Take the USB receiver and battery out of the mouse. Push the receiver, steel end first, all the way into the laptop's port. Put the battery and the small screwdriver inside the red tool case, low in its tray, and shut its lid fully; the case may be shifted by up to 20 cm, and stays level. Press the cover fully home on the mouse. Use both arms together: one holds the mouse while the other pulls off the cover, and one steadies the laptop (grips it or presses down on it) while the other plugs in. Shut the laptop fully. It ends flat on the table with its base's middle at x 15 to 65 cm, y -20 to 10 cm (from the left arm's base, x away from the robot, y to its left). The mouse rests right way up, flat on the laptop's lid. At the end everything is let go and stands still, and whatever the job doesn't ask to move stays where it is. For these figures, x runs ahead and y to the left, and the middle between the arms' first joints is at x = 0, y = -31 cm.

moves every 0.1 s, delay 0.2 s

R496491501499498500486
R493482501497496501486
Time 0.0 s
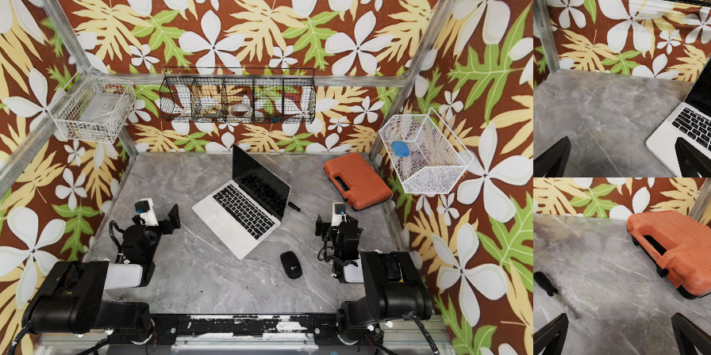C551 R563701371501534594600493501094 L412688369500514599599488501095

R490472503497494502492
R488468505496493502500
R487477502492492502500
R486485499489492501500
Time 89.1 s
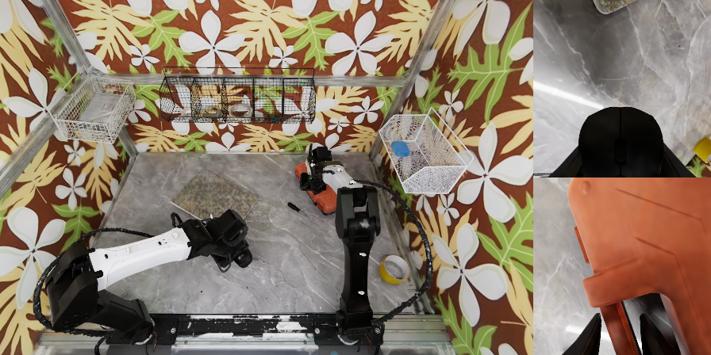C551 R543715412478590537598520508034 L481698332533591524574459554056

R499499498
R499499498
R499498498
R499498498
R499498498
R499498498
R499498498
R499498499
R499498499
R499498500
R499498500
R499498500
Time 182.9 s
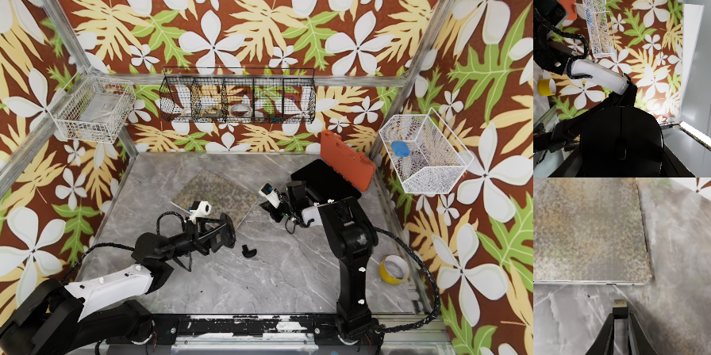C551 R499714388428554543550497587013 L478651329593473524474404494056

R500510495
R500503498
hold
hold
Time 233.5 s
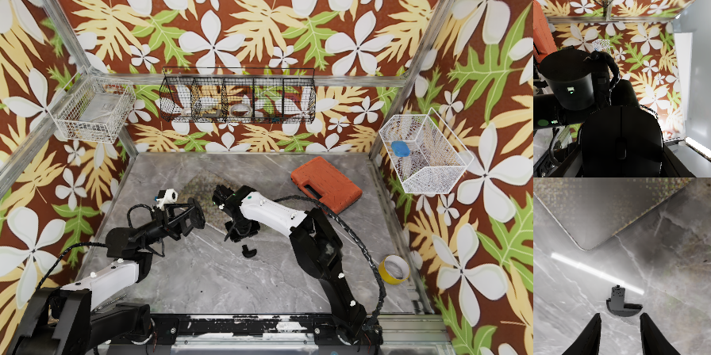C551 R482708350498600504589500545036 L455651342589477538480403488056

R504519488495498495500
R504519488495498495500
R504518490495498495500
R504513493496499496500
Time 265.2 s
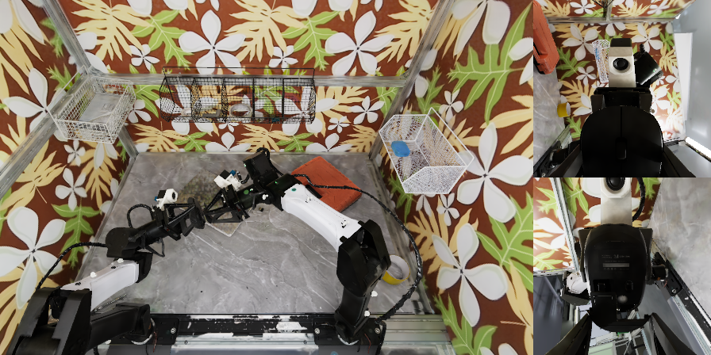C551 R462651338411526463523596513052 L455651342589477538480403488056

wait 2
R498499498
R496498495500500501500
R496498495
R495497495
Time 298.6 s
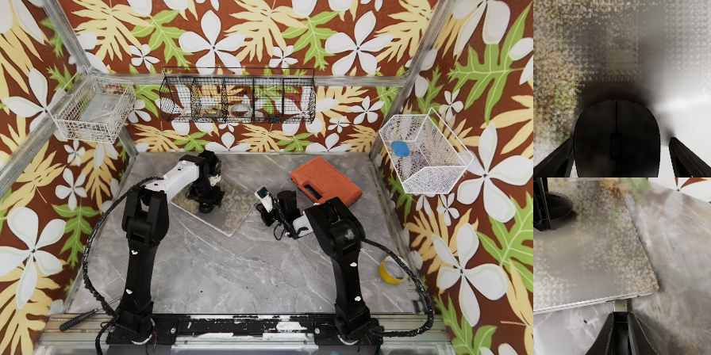C551 R493718390433548557564499577013 L445715390502600504596500471084

R500500500495499494500 L498553495493500502500
R500500500495499493500 L497555494493500502500
R500501499495499493500 L497555494493500503500
R500501499496499494500 L497555494493500503500
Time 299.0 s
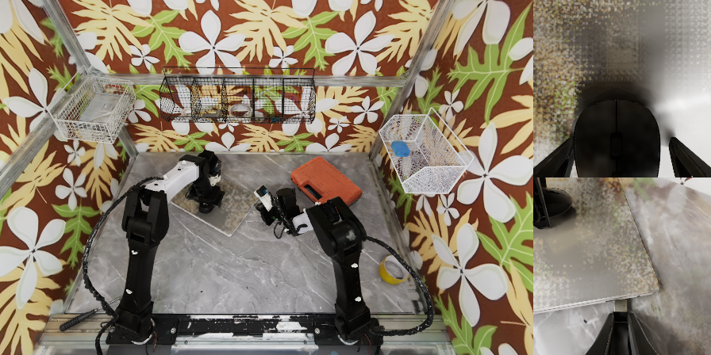C551 R493718390434552554564500577013 L445715390502600504596500471084

R500501499497500496500 L498553495493500502500
R500501499499500497500 L497554495493500502500
R500501499499500497500 L497554494493500502500
R500501499499500497500 L497555494493500503500
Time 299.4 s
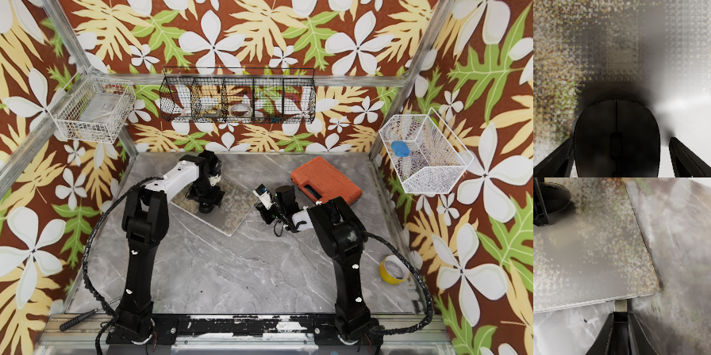C551 R493718390435555552563500578013 L445715390502600504596500471084

R500501499499500497500 L497554494493500502500
R500501499499500497500 L497554495493500502500
L497554495493500502500
L498554495493500502500
L498554494493500502500
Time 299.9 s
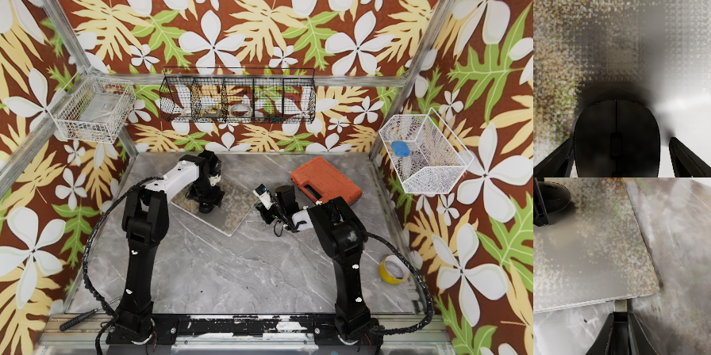C551 R493718390435556552563500578013 L445715390502600504596500471084

R496500495499497499500 L497555494493500503500
R493499491499494500500 L497555494493500503500
R493499491499494500500 L497554495493500502500
R491498489499492500500 L497554494493500502500
R489497487499490501500 L497554494493500502500
R487496484499488502500 L497554494493500502500
R484496482498486503500 L497553495493500502500
R482495480498485504500 L498553495493500502500
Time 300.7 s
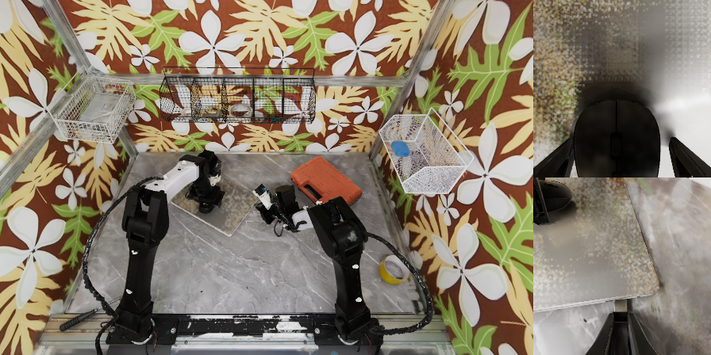C551 R493718390435556552562499579013 L445715390502600504596500471084

R480494478497484505500 L498553495493500502500
R481494479498485505500 L498554494493500502500
R483494482498487505500 L497555494493500503500
R485494484498489504500 L497555494493500503500
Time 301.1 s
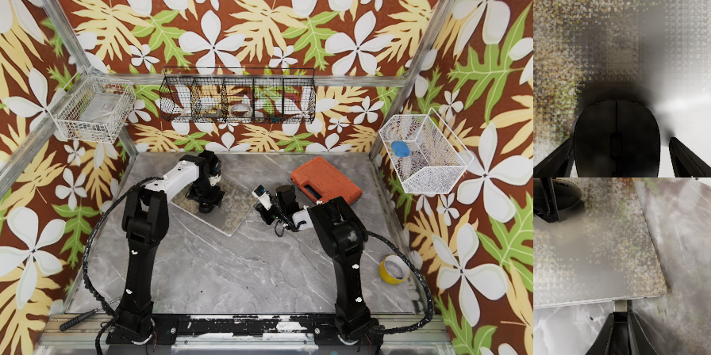C551 R492718389432556548558500582013 L445715390502600504596500471084

R485494484498489505500 L497554494493500502500
R485494484498489505500 L497554494493500502500
R485494484498489505500 L497554495493500502500
R485494484498489504500 L498553495493500502500
R485494484497490505500 L498553495493500502500
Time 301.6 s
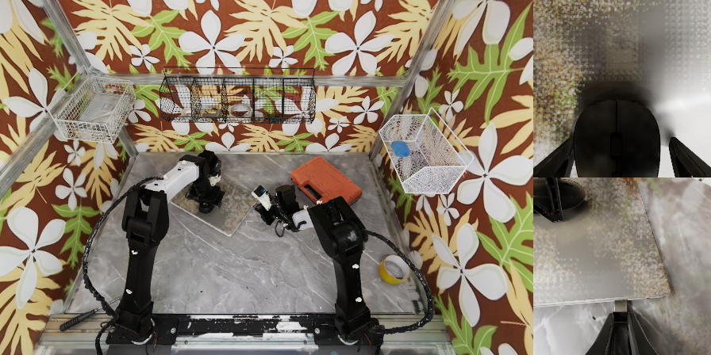C551 R492718388432555548557499582013 L445715390502600504596500471084

R486494484497490505500 L497555494493500502500
R486494484497491505500 L497555494493500503500
R486494485497491505500 L497554494493500502500
R488493490499495504500 L498553495493500502500
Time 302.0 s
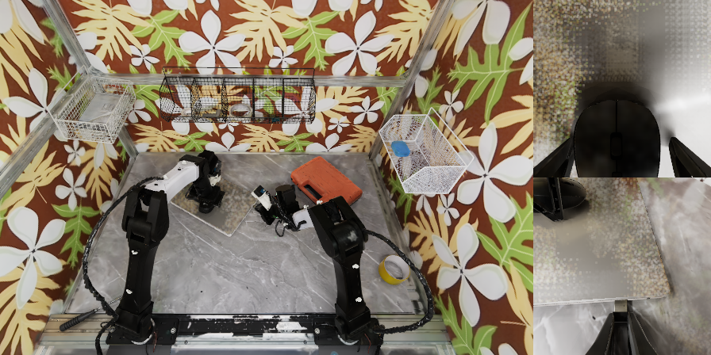C551 R492718388432556547556499583013 L445715390502600504596500471084

R490492495500498503500 L497554495493500502500
R492491498501500503500 L498554494493500502500
R492491499 L497555494493500503500
R493490501502502502500 L497554494493500502500
R495490504503504502500 L497554495493500502500
R496489507504505501500 L497554495493500502500
R498488509504507501500 L498554495493500502500
R499488512505508500500 L498554494493500502500
R500487511505507500500 L497555494493500503500
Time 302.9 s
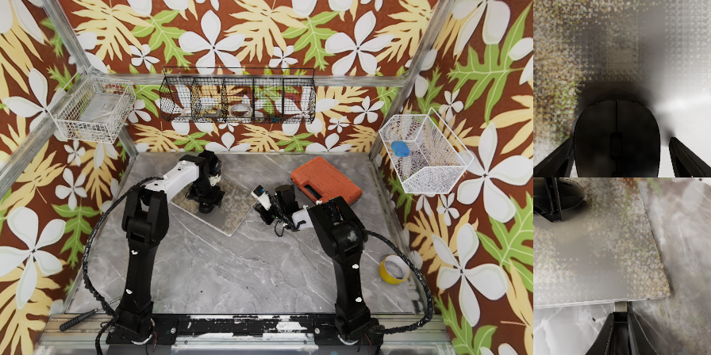C551 R492718389432556548557499582013 L445715390502600504596500471084

R500487511505507501500 L497555494493500503500
R501488510505506501500 L497554494493500502500
R501488510505506501500 L497554494493500502500
R501488510505505501500 L497554495493500502500
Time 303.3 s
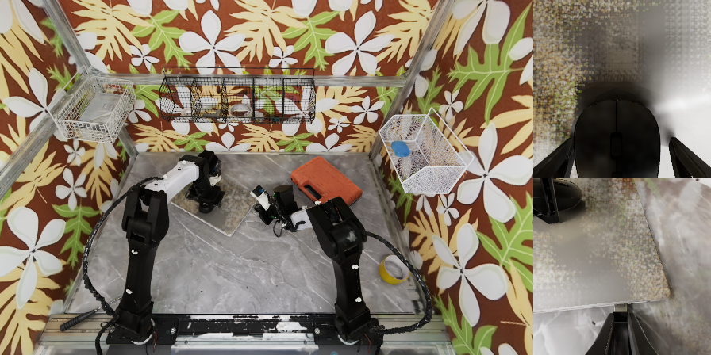C551 R491718389434556549559498581013 L445715390502600504596500471084

R501488510504505501500 L498553495493500502500
R502488510504504501500 L498554495493500502500
R502488509504504501500 L497555494493500503500
R502488509504503501500 L497555494493500503500
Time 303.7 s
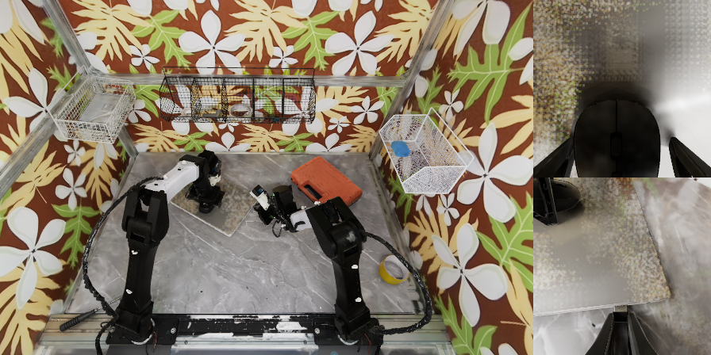C551 R491718389434556550560498580013 L445715390502600504596500471084

R502488509504503501500 L497555494493500502500
R499486508505500502500 L496554494493500502500
R496483507505497503500 L497554495493500502500
R493481507506494503500 L498553495493500502500
R491478506506491504500 L498553495493500502500
R489477506506489504500 L497554494493500503500
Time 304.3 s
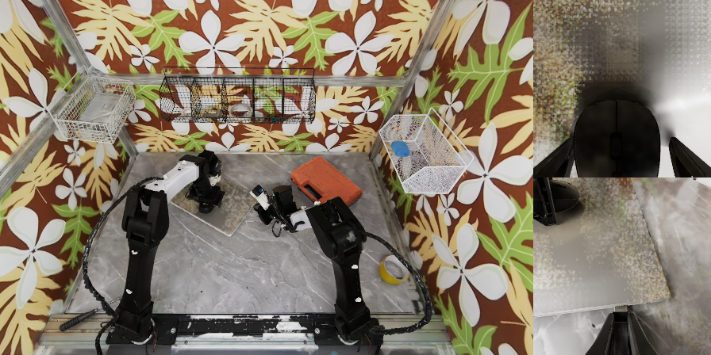C551 R491718389435556551560498580013 L445715390502600504596500471084

R487476506506488504500 L497555494493500503500
R485476507507487504500 L497555494493500502500
R484475507507487505500 L496555494493500502500
R483475508507487505500 L497554495493500502500
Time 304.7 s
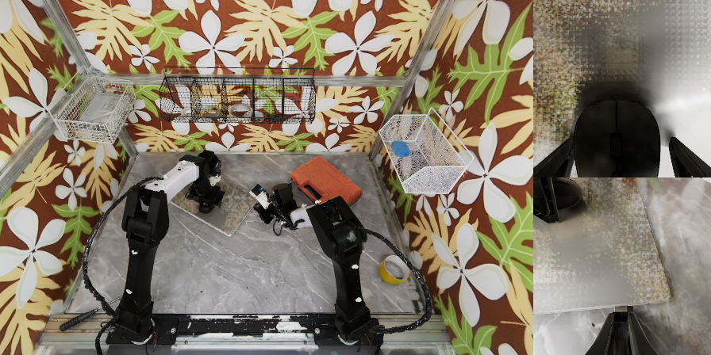C551 R491717389434558547557498582013 L445715390502600504596500471084

R482475509508487505500 L498553495493500502500
R481475509508487505500 L498553495493500502500
R481475509508487506500 L497555494493500503500
R482476509508488506500 L497555494493500503500
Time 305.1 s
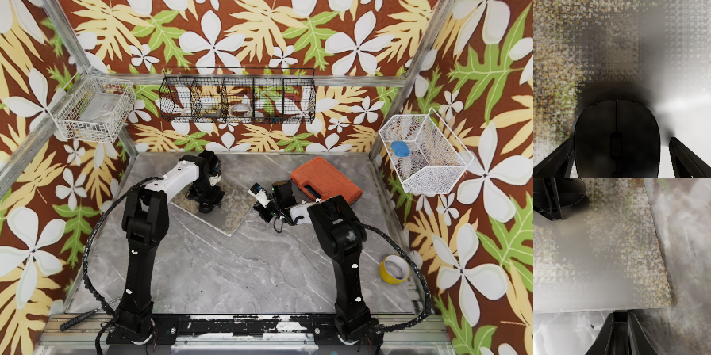C551 R490717390433561543553498585013 L445715390502600504596500471084

R482476508509489507500 L497555494493500502500
R482475508510491508500 L497554494493500502500
R482475508510491508500 L497554495493500502500
R482476508509492508500 L498553495493500502500
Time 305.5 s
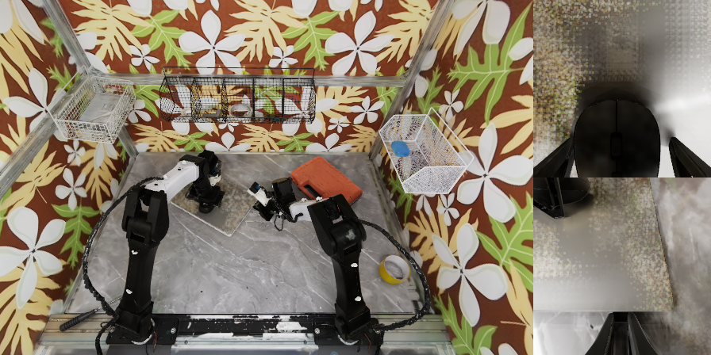C551 R490717390433563540550499587013 L445715390502600504596500471084

R482476508509492508500 L497553495493500502500
R482475508509492509500 L497555494493500503500
R482475508509492509500 L497555494493500503500
R492487505505496504500 L497555494493500502500
R501499502501500500500 L497554494493500502500
R502499502501500500514 L497554495493500502500
R502500502500500500514 L498553495493500502500
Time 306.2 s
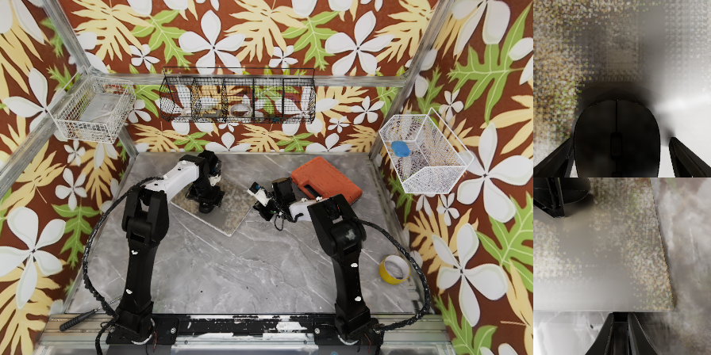C551 R490717390433563540550498587013 L445715390502600504596500471084

R502499502501500500510 L498551495494500502500
R503499503 L498550494493500502500
R503499503 L498543495494500502500
R503499503 L498536497495500502500
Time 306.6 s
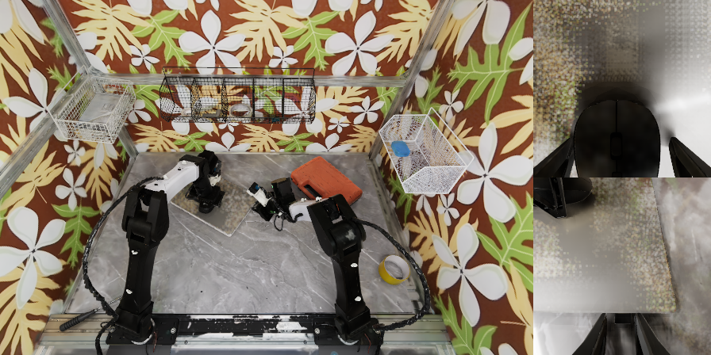C551 R490717390433563539549498587026 L445715390502600504596500471084

R506498501 L498527497496500502500
R509496500 L498517498497500501500
R513493497 L498507499498500501500
R516489494 L498497499499500501500
R520481492 L499488500
R523474492 L499479501
R525472489 L498467500
R526473486 L498458498
